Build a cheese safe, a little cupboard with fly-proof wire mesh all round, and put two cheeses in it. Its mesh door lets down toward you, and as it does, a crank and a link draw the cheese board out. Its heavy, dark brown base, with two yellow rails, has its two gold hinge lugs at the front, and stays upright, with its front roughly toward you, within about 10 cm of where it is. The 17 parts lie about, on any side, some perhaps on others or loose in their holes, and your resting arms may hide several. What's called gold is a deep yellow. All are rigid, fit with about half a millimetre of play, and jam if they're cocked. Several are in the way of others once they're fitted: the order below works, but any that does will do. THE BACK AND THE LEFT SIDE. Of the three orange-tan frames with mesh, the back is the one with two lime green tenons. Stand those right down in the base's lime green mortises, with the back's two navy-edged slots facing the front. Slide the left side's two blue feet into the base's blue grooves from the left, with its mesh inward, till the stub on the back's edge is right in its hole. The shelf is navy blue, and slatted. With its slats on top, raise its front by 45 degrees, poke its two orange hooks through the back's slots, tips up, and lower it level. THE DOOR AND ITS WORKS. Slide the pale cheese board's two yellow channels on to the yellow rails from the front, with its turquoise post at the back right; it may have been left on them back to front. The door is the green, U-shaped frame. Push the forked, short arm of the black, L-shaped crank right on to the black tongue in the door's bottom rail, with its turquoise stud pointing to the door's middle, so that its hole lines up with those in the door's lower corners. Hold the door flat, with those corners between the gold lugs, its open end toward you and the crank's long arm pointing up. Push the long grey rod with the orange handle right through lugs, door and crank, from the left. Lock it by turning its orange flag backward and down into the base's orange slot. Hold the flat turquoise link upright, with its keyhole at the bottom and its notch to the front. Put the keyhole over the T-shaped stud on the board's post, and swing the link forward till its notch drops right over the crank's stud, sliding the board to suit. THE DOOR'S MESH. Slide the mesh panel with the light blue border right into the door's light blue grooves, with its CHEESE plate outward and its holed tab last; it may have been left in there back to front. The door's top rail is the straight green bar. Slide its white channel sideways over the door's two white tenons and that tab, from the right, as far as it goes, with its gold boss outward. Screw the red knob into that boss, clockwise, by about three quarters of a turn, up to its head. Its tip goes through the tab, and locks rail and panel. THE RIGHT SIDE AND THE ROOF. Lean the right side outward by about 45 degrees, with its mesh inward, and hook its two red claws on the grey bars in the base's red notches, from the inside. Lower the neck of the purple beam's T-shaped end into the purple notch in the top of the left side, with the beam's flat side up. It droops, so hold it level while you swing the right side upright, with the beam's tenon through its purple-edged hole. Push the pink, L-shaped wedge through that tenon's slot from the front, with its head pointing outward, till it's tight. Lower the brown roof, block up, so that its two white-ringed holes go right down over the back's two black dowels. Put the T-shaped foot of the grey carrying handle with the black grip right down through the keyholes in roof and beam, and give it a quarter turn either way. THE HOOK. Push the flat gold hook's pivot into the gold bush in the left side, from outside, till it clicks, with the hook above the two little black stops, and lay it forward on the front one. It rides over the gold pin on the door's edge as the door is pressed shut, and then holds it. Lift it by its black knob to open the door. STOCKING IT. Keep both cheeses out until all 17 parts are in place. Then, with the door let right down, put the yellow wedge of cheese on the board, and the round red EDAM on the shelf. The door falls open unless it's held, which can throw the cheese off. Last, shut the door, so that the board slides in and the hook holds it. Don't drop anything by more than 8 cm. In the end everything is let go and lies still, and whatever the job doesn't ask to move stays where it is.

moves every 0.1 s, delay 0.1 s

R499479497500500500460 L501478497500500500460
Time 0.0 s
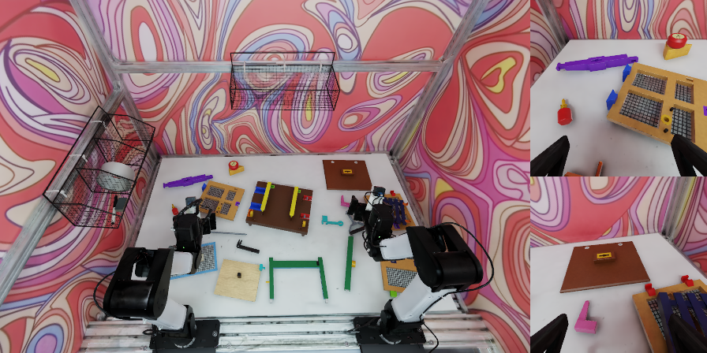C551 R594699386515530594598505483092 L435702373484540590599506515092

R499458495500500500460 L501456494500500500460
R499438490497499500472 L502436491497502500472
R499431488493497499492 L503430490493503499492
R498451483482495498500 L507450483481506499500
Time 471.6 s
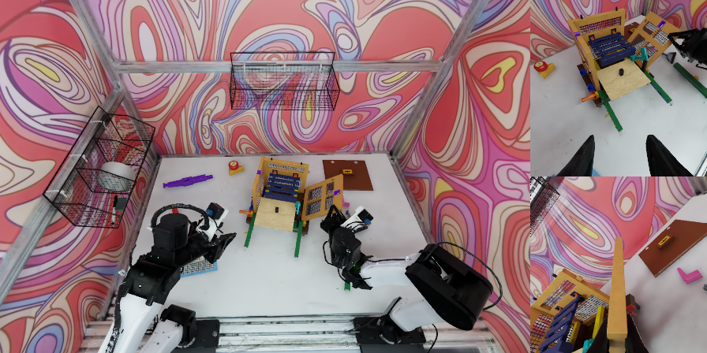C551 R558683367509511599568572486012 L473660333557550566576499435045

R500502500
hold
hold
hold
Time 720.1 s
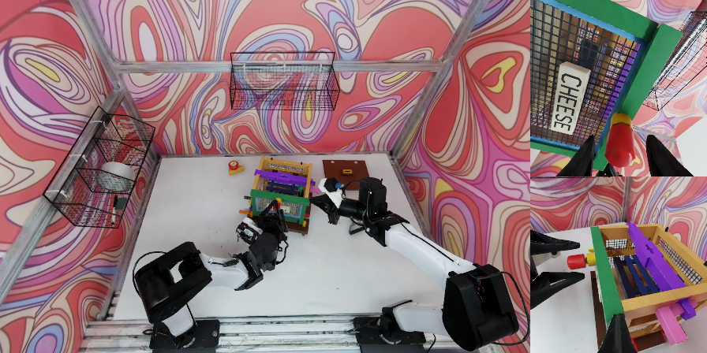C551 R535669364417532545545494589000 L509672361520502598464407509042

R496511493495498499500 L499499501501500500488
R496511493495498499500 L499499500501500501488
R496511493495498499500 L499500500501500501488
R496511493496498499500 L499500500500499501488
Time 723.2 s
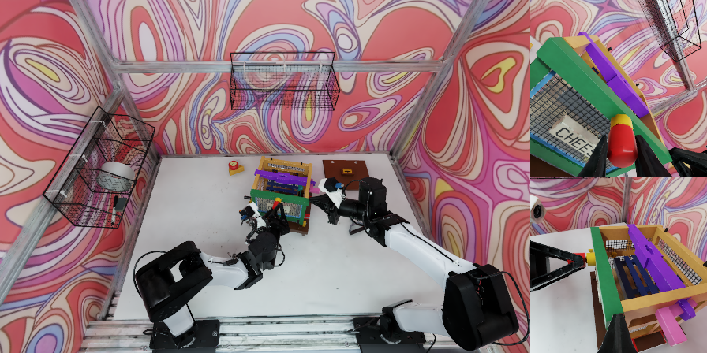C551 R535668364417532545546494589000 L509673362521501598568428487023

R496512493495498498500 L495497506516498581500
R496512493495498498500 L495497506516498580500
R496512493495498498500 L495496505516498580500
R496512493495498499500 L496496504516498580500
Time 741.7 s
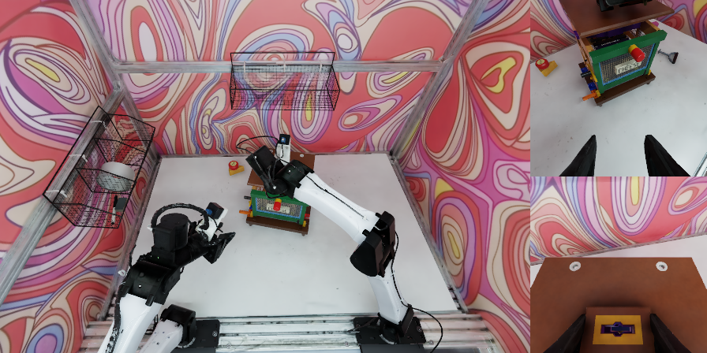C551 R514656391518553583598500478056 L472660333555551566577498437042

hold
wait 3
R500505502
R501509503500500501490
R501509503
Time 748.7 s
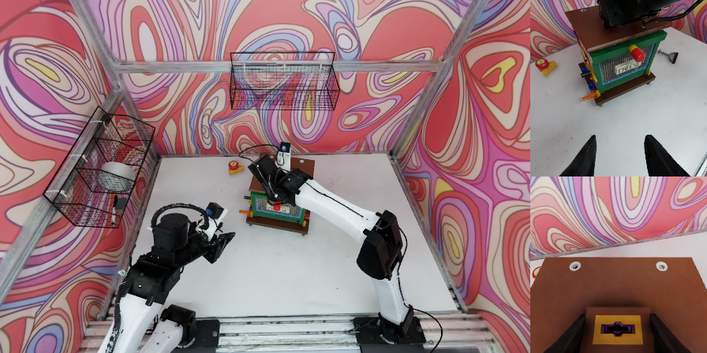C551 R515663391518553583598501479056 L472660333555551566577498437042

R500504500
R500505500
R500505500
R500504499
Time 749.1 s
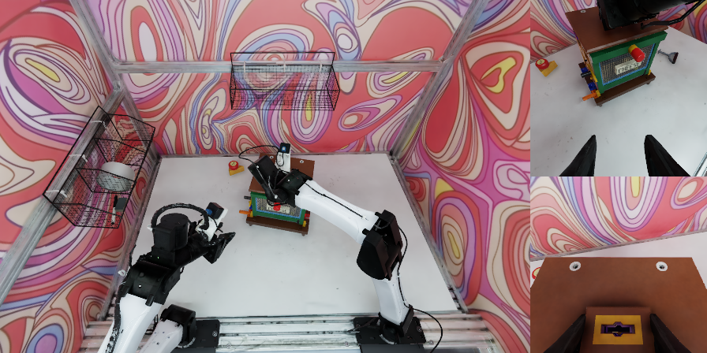C551 R514665392518552583598501479056 L472660333555551566577498437042

R500503499
R500502499
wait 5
R500506498499498500490
R500510497498498500490
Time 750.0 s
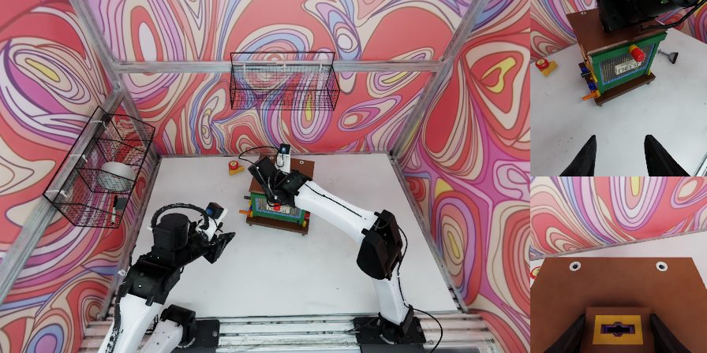C551 R514666392518552583598501478056 L472660333555551566577498437042

R500512496497498499490
R499513497496498499490
R499513497496498499490
R499513497496498499490
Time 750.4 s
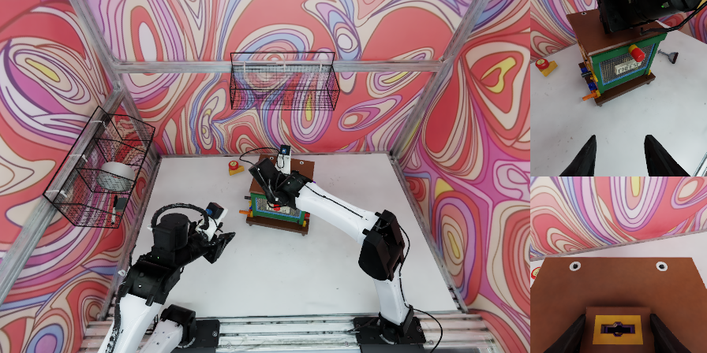C551 R515666391517551584598501479056 L472660333555551566577498437042

R500506498498499500490
R500500500500500501490
hold
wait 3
R500501500500500501526
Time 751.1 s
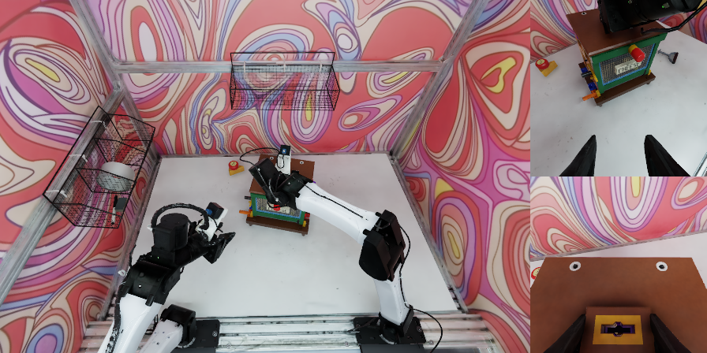C551 R515666391517551584598501479056 L472660333555551566577498437042

R500501500500500501526
R497490482499500501523
R495478463
R504473454495499497500
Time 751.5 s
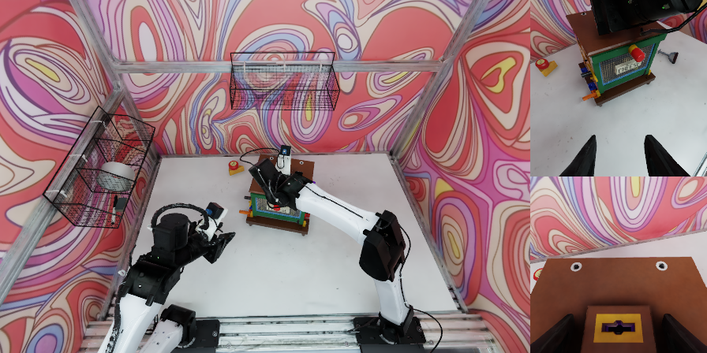C551 R513665388516552584598503479081 L472660333555551566577498437042

R516470455494499495500
R528473465493500493500
R540484473489500491460
R544495476486499489460
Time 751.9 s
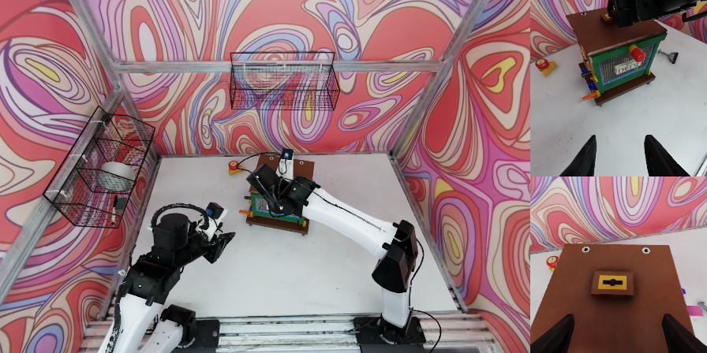C551 R517655376514554583598502482062 L472660333555551566577498437042

R545503479484497488472
R547512480481495487493
R547517480479493487500
R540519481480492488500
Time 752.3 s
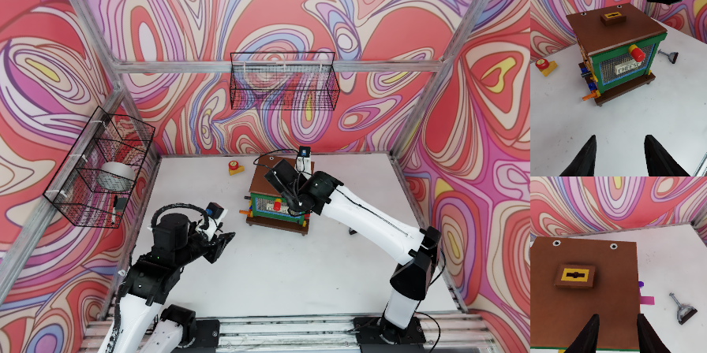C551 R529653371517561577598494482035 L472660333555551566577498437042

R539521482480490490500
R538523483479489491500
R535523484480489492500
R535524487480488494500
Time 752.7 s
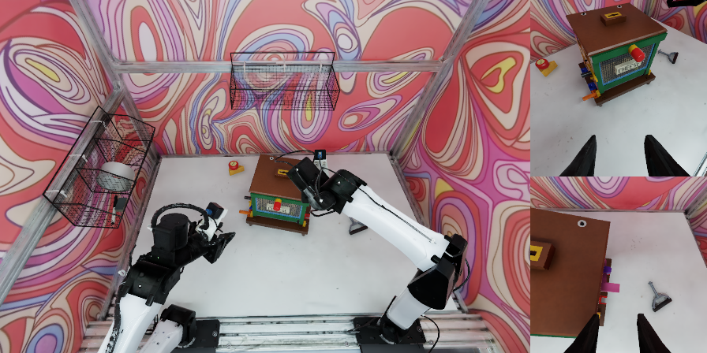C551 R542657367519571568598486488035 L472660333555551566577498437042

R534528487480487495500
R533529489480486496500
R530530492482486498500
R527532495483484500500
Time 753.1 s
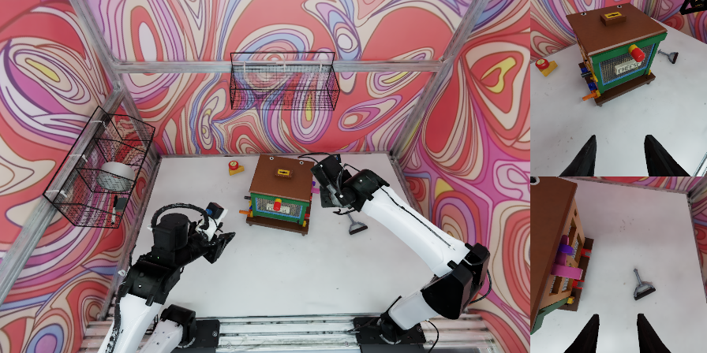C551 R556663365518581557598481497035 L472660333555551566577498437042

R524532497485484501500
R522533500486484502500
R520533503488484504500
R518533504489484505500
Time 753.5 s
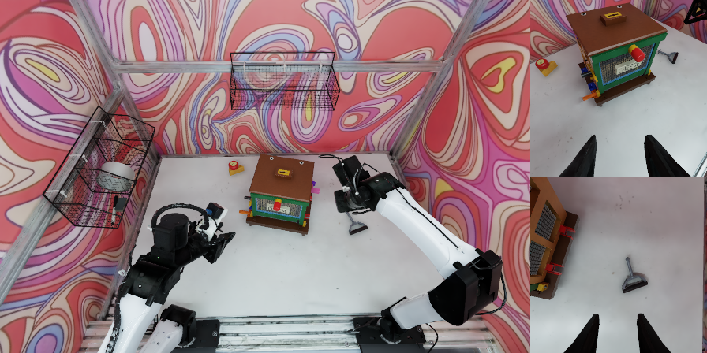C551 R567673364513588546598481507035 L472660333555551566577498437042

R517534506490484506500
R515534508491484507500
R513534509492484507500
R511538512493484507500
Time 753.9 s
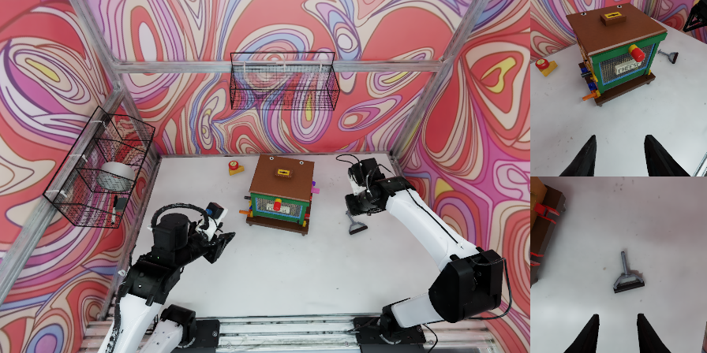C551 R577682366506592539598487516035 L472660333555551566577498437042

R509543514493485507500
R507543514493486508500
R502533510495488507500
R499527510496489506500
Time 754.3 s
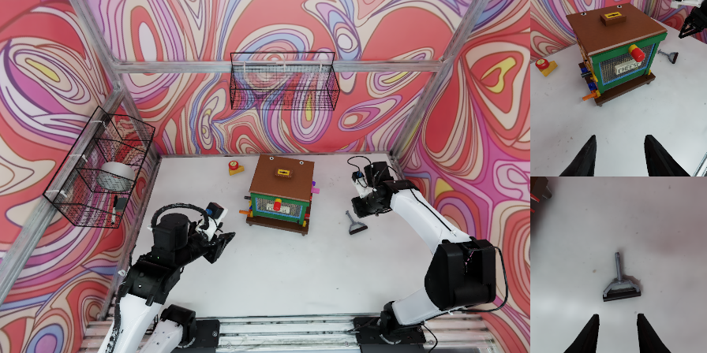C551 R583693369499594535597492524035 L472660333555551566577498437042

R496524509497490506500
R497526509496491505500
R498526506496493505500
R498524504496494504500
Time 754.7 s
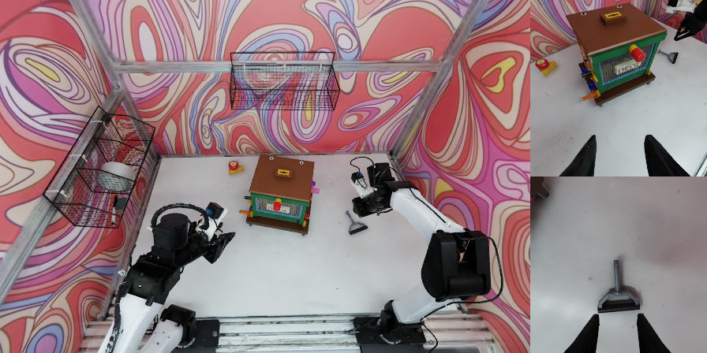C551 R584698373494594535595495529035 L472660333555551566577498437042

R497521503496494504500
R497520502495495504500
R498520501495495504500
R498520501495495504500
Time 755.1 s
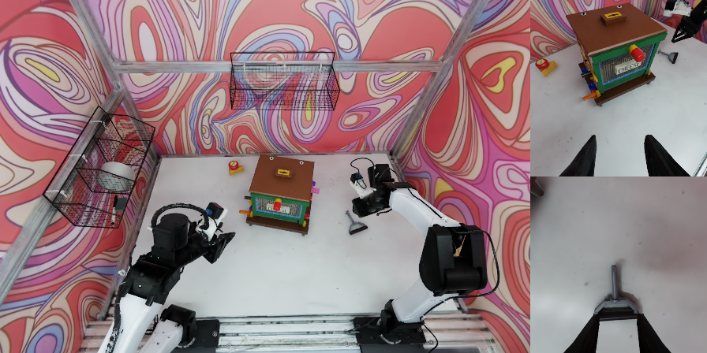C551 R585701375493594535595496531035 L472660333555551566577498437042

R497518500495495504500
R496516499495495504500
R495514497495496504500
R496513497495496504500
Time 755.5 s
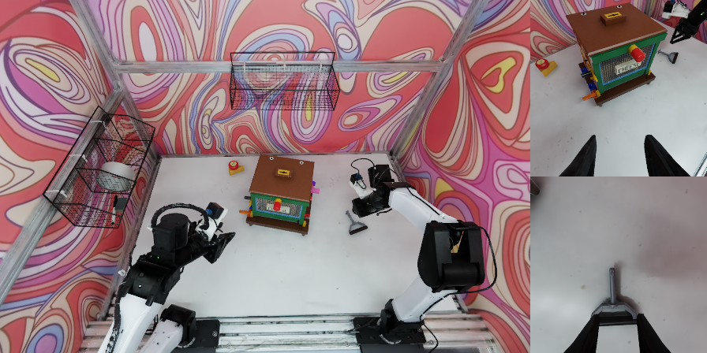C551 R585703376492594534595497532035 L472660333555551566577498437042

R496512496495496504500
R496512496495497503500
R496510496496497503500
R497506497497498502500
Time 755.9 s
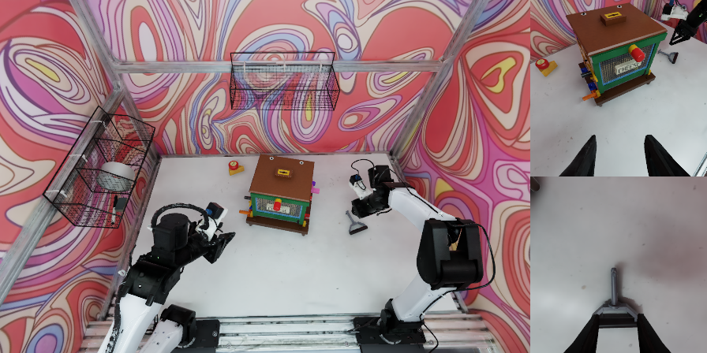C551 R584705376489594532594499534035 L472660333555551566577498437042

R498502498
R499501498
hold
hold
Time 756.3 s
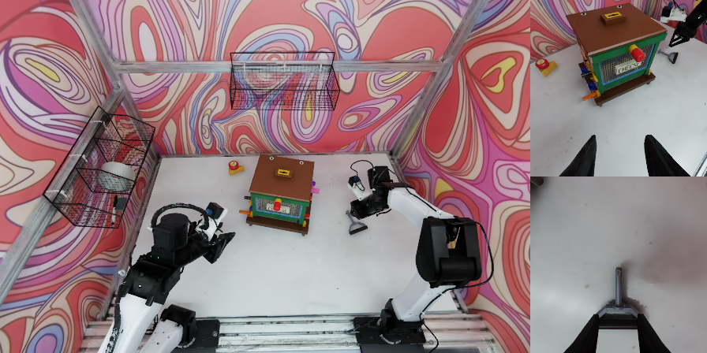C551 R584706375487594530593501536035 L472660333555551566577498437042

hold
hold
R501498501
R501498502
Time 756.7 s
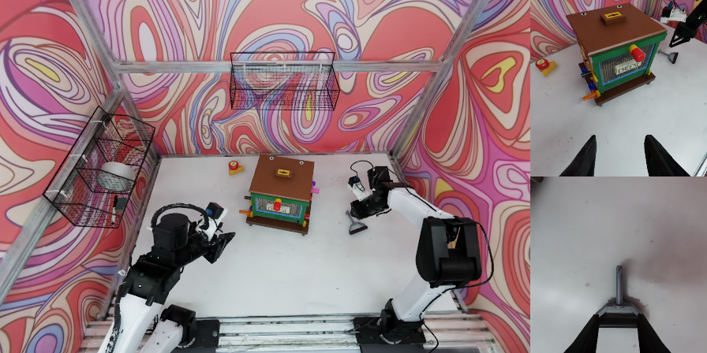C551 R584706374487595529593502536035 L472660333555551566577498437042

R501498502
R501499502
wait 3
R498512504
R496522508
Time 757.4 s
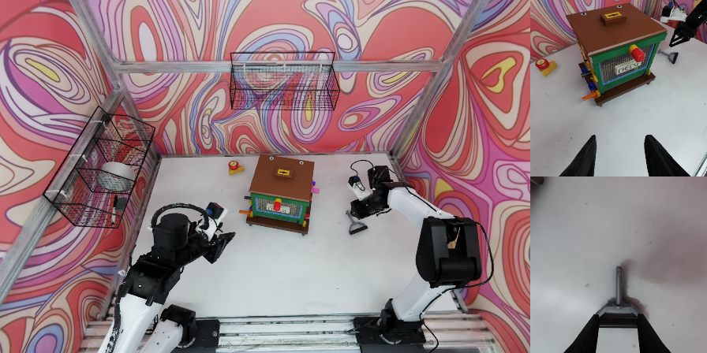C551 R584706375487595530593502536035 L472660333555551566577498437042

R495528510
R496523507
R496519505
R495516505
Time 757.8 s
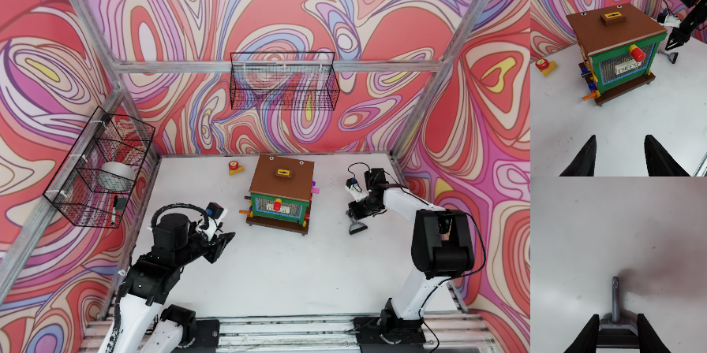C551 R584713377487595529594502535035 L472660333555551566577498437042

R495517504
R495518501
R495516500
R496512499
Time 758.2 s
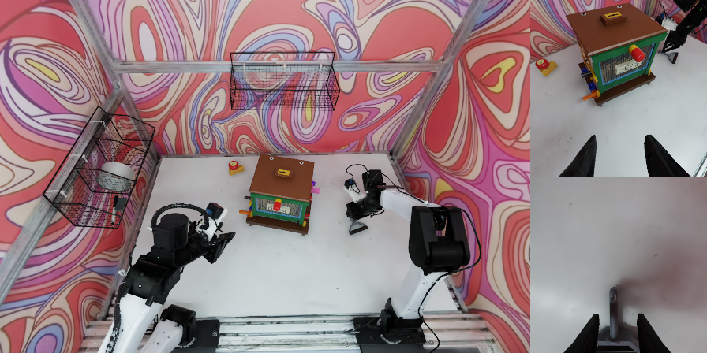C551 R583717380487595530594501535035 L472660333555551566577498437042

R496511499
R496512499
R495515499
R495514498
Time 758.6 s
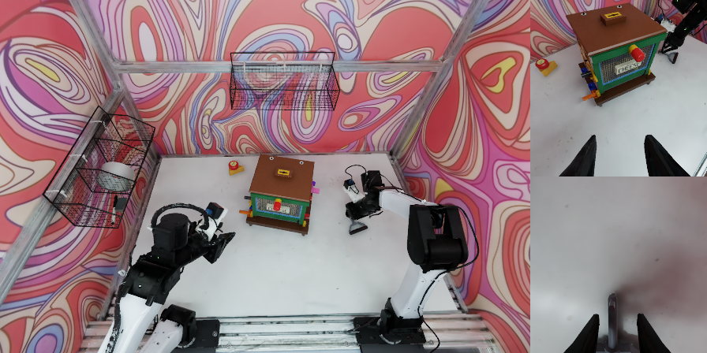C551 R583719381487594531594501535035 L472660333555551566577498437042

R496511497
R497507496
R497506496
R497506495
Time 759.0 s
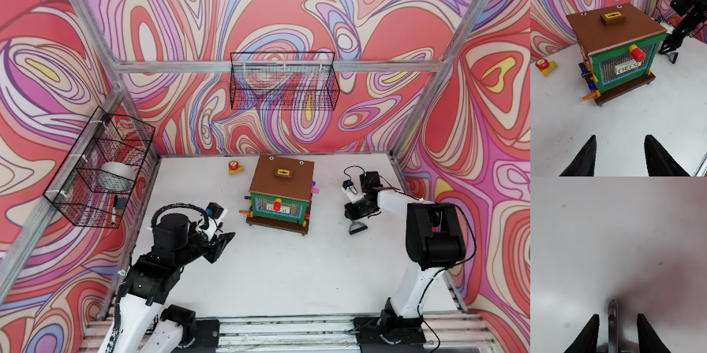C551 R583720381487594531593501535035 L472660333555551566577498437042

R497506495
R498505495
R499503498
hold
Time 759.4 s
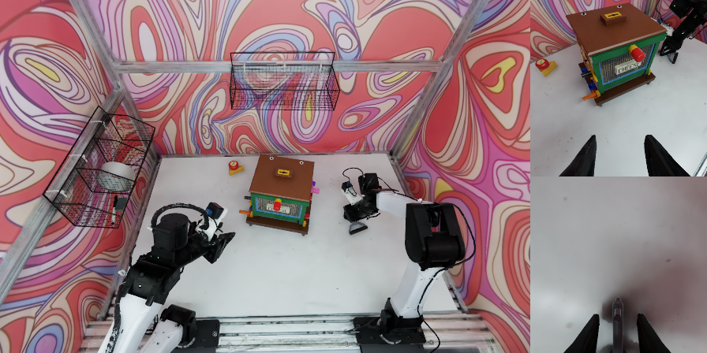C551 R582721380487595530594502535035 L472660333555551566577498437042

hold
hold
hold
hold
